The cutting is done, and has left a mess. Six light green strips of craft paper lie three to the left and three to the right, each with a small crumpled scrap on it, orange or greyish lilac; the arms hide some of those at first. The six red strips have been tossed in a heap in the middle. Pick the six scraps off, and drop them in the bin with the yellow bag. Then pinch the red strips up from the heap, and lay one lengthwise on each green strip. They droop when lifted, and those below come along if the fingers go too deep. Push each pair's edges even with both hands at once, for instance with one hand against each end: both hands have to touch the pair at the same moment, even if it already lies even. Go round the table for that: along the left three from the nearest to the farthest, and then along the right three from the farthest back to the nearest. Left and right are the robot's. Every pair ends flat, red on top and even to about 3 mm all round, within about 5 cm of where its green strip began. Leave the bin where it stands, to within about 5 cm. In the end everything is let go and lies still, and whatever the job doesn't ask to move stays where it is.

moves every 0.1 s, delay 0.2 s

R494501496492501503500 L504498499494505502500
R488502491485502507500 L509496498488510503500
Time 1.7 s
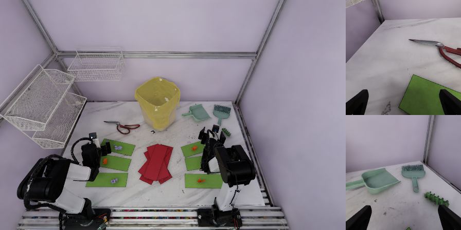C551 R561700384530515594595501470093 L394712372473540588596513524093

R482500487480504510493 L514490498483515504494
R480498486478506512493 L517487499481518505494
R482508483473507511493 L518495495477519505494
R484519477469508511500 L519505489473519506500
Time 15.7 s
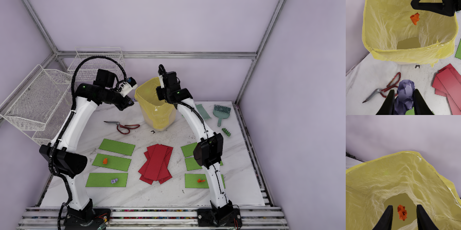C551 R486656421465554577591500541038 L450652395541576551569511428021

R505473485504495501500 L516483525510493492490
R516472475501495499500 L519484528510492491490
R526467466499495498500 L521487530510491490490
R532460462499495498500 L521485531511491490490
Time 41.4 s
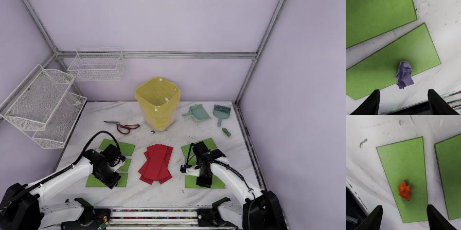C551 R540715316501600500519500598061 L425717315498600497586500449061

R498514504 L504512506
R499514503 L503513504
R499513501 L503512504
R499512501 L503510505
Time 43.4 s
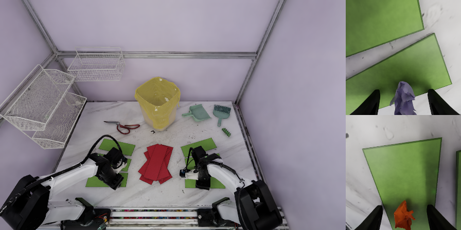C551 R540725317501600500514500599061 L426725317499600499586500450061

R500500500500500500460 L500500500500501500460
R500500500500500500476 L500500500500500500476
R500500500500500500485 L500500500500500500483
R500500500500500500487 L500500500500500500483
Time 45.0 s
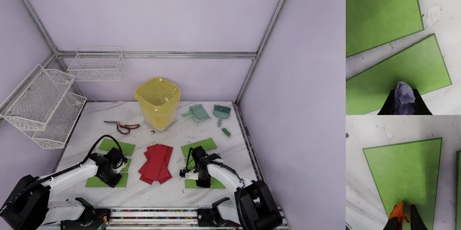C551 R540724316501600499514501599014 L426725317499600499586501450019

R499467501 L500468499
R503489492 L495490491497500501490
R504496492496500498490 L495498490496500502490
R502496497 L498497495
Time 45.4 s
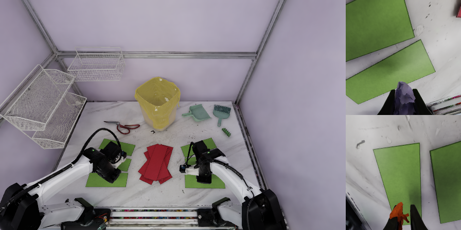C551 R540714318500600501514499599014 L427714318500600501586501449019

R501496499 L499497497
R500496501 L500497499
R499496503 L500497500
R499497503 L501497501
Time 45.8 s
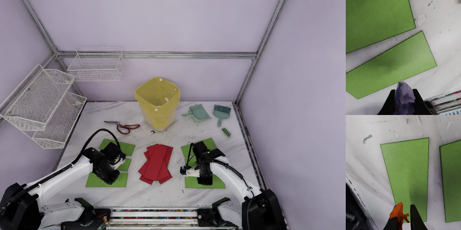C551 R540713316501600499514501599014 L427714317499600499586501449019

R499498503 L502497502
L502498502
L501499502
L501499502
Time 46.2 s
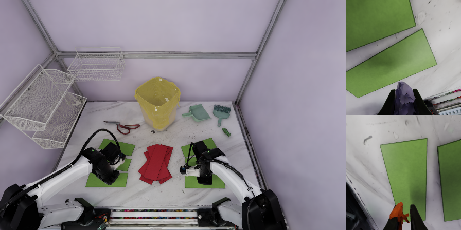C551 R540713317501600499514501599014 L426713317499600499586501449019

L501499502
L501499502
hold
hold
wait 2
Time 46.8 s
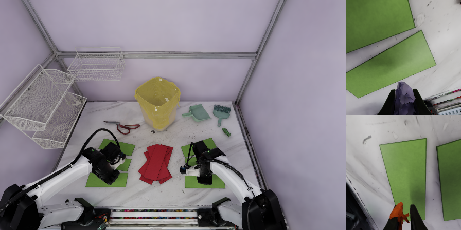C551 R540713317501600499514500599014 L427713317499600500586501449018

R493482515504504505490 L504483515504500498490
R486465530507508509490 L509465530509500495490
R479450542509511513490 L514451543513500493490
R477448542508513515490 L514449546513500493490
R476450538506514516490 L512453542511500494490
R476452536505514516490 L511455541510501495490
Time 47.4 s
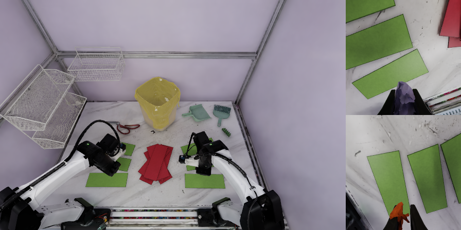C551 R536701328494599510520491598014 L431700327506599512587501450018

R476451536505514517490 L512454542511501495490
R475450538506514518490 L514453544511501494490
R475449539506515518490 L515453545512501493490
R474448541506515518490 L515453546512501493490
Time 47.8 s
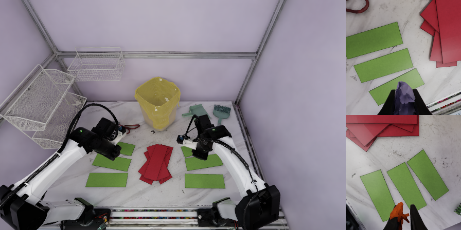C551 R530684342482596521533486593014 L435683342512596526587502452018

R473450544507515519490 L517455548512501493490
R472452546507515519490 L519456551513501492490
R473460542506514518490 L516469542511501494490
R474466539506513517490 L513481532508502495490
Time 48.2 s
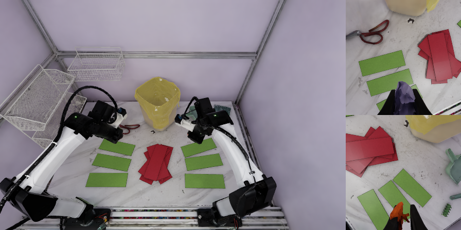C551 R522665358471589534549483585014 L441664358520589541588502453018

R479475530505510514490 L510490523506502496490
R478476532507509514490 L511489525507502496490
R475474535509509514490 L512486528508501496490
R470472540510509515490 L512484529509501495490
